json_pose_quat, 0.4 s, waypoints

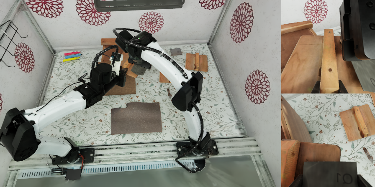R 382 -64 250, 53 -19 -83, -42 -91 -6, 64. L 337 33 250, 81 -47 -34, -50 -87 1, 19. Camera -186 -29 861, 53 -2 -85, -6 -100 -2
{"right": {"position": [0.382, -0.064, 0.250], "rotation": [0.032, 0.931, -0.214, 0.293], "gripper": 0.064}, "left": {"position": [0.337, 0.033, 0.250], "rotation": [0.152, 0.791, -0.210, 0.553], "gripper": 0.019}}

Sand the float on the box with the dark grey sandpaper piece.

{"right": {"position": [0.382, -0.064, 0.253], "rotation": [0.031, 0.931, -0.214, 0.294], "gripper": 0.057}, "left": {"position": [0.330, 0.036, 0.226], "rotation": [0.138, 0.812, -0.230, 0.519], "gripper": 0.000}}
